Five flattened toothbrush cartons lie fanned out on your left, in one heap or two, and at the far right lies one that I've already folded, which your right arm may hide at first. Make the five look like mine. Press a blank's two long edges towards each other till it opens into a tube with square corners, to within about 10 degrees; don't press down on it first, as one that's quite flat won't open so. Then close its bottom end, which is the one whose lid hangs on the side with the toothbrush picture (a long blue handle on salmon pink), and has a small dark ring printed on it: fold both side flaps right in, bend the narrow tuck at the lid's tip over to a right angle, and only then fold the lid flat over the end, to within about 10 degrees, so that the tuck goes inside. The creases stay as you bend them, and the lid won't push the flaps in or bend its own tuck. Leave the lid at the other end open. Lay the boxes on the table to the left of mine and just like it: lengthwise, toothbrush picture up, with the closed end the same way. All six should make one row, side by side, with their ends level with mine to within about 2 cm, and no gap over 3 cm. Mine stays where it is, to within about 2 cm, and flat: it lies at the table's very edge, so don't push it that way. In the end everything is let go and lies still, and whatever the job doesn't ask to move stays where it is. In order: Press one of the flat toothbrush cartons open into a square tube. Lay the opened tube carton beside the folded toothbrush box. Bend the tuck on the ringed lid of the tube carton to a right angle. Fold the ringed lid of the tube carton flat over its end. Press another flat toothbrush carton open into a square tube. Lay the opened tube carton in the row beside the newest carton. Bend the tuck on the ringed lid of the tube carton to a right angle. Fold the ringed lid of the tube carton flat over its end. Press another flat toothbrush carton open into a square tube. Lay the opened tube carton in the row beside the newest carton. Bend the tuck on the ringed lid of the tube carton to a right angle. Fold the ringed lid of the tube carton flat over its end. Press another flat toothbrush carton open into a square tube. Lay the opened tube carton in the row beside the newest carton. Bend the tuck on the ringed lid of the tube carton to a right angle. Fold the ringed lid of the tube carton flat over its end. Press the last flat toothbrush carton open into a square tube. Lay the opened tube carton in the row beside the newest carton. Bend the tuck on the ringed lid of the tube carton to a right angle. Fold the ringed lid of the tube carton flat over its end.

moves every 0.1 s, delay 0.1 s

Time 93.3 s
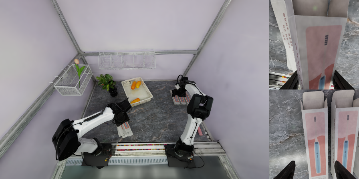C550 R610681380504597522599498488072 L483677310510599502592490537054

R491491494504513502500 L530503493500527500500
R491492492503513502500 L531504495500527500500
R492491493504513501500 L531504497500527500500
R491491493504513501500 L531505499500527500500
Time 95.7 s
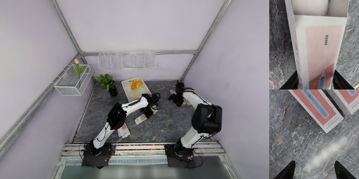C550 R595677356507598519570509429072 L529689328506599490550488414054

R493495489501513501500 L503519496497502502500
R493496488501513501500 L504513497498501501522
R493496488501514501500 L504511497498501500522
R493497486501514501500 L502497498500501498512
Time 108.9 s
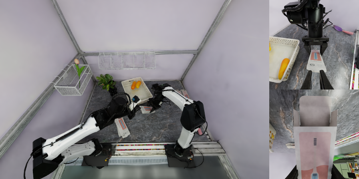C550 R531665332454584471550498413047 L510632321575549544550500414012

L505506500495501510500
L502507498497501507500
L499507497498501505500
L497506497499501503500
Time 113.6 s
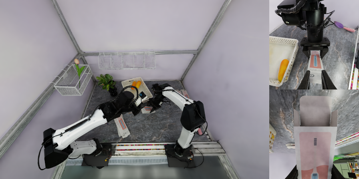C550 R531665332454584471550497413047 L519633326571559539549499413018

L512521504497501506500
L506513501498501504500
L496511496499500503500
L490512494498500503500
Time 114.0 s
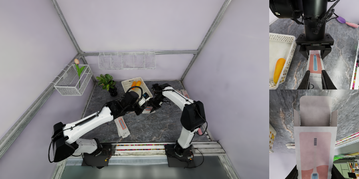C550 R531665332454584471550497413047 L521637327569562538549499413018

L488514493498500503500
L486516492498500504500
L487515493498500503500
L488515494498500503500
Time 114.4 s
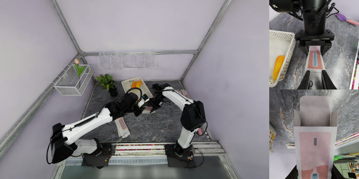C550 R531665332454584471550497413047 L519640325568564537549499413018

L489514494498500503500
L491511496499500503500
L493511498498500503500
L496512499498500503500
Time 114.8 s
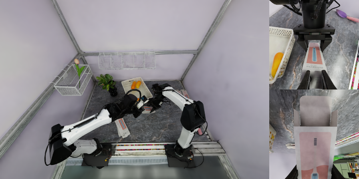C550 R531665332454584471550497413047 L517642324567565536549498413018

L497514500498500504500
L497514500498500504500
L497514500498500504500
L497514500498500504500
L497514500498500504500
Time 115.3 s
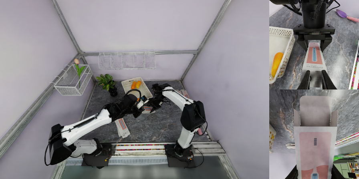C550 R531665332454584471550497413047 L517643324567565536549498413018

L497513499498500504500
L496511499498500503500
L497508499
L497504499
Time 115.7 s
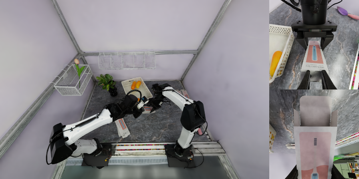C550 R531665332454584471550497413047 L517645324566567535549498413018

L498503500
L498503499
L498503499
L498502499
L499502499
L499502499
L499502499
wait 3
L490492496502499498540
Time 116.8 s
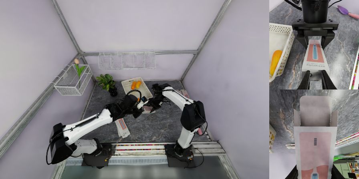C550 R531665332454584471550497413047 L517645324565567535549498413018

L481482492504499495540
R513499505504495498490 L477485493501493495540
R529499510507490494490 L480486497498488495532
R531500512508489493490 L489489501497488496522
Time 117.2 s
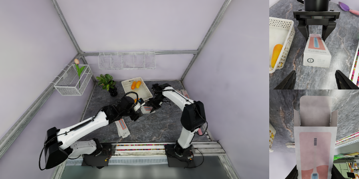C550 R534664332455584471554500416047 L509646321563569537554496416084

R540500517511487491490 L489498501494485497507
R544503517511485489490 L486501500492483498500
R539504515509486489490 L488498500493485497500
R542505516510485489490 L487496500493484497500
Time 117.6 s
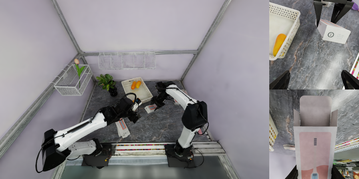C550 R543663336461589476562506422047 L505650321555574538564492424087

R545506517510484488490 L487497500493482496500
R540508515508486489490 L489496500494485496500
R543507519509485488490 L487498500493483497500
R544508521510483487490 L486499500493482497500
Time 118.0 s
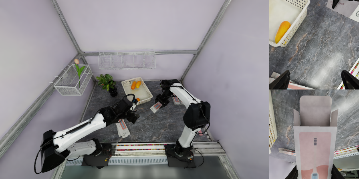C550 R553662340469593480572509431047 L501653320548578539574487435087

R538508519509486489490 L489497500494485497500
R542512523509485488490 L487499499494483497500
R544514526509484487490 L486500500493482497500
R538513526509486488490 L488499501494484497500
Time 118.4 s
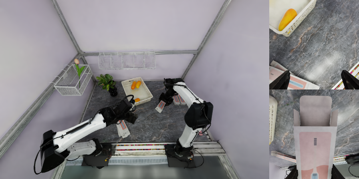C550 R563662344477596486581510442047 L496657318541583538584483448087

R539515531510485488490 L487500501493483497500
R540517535511484488490 L486501501493481498500
R536516534510486489490 L488500502494484498500
R537518537511486488490 L486503501493483499500
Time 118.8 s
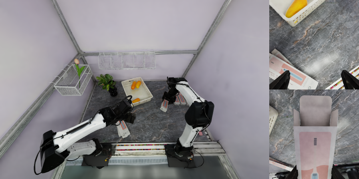C550 R572664350485599492589510455047 L491660317534587536591480462087

R537520540512485487490 L485505501492481499500
R533518537511487488490 L487505501494484499500
R534520541512486488490 L487507501493483500500
R535521545513485488490 L485509501492482500500
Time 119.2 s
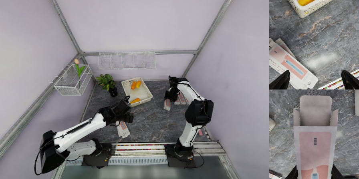C550 R578668357492600500594508468047 L487663316528590533595479478087

R531520541512487489490 L488506502493484500500
R532522544512487488490 L487509501492483500500
R532523546513486487490 L487510500491482500500
R528522541511488488490 L489508499493484500500
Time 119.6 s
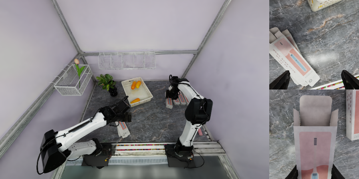C550 R584672366497599510598505482047 L482667316521593529598480495087

R531524544512487488490 L489510498491484500500
R532524546513486487490 L489511497491483500500
R530523540511489489490 L490509499492485500500
R530525541508492490490 L490511497491484500500
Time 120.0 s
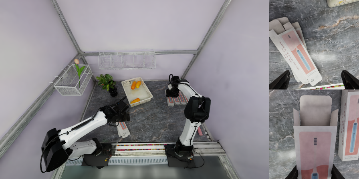C550 R591677377501598521600499497047 L477671316513597522598483514087

R529525539506496492490 L492510497491485499500
R529524539505498493490 L492510497491485499500
R524517530504500494490 L491512497490484500500
R518509522504500495490 L492511497491484500500
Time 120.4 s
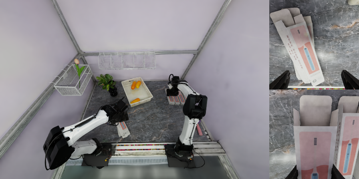C550 R595682384502597522600497501047 L474675315510598516595486527087

R513506516503501495490 L492511497491485500500
R512506513503501496490 L496506497494489499500
R512508512503502496490 L497504498495491499500
R511508512502502496490 L498504498496492499500
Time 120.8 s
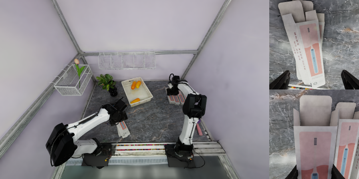C550 R596682385503597524600496502047 L471679314507599510591489539087

R511508510502502496490 L497505498495491499500
R508506507501502497490 L496506498495491500500
R505502504 L497505498495491500500
R502499502 L497505498495491500500
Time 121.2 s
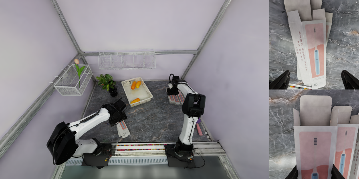C550 R598684387506597525600493500047 L469681314506600507589492546087

L499503498496494499500
L500501498497496499500
L501499498498497499500
L502498499
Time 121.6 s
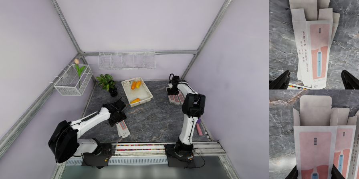C550 R598683388507596525600493500047 L469682314506600504587493549087

L501498499
L501498499
L501498500
L502498501
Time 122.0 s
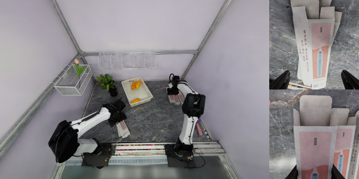C550 R598683388507596526600493500047 L469682313506600503586494551087

L502497502
L502497502
L502497502
L502497503
